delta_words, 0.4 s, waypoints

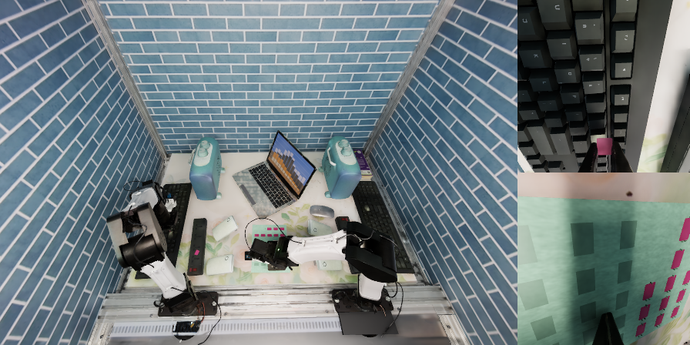R 62 869 302, -3 91 41, -2 -42 91, 0. L -369 833 391, 3 100 -4, 100 -3 2, 10. Camera 884, 0 77 64, 100 0 0

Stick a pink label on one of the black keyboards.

R right 2 down 8 near 3 tipnear 1 tipright 1 open 1 L left 22 up 6 away 10 tipaway 3 ccw 6 tipleft 2 close 10
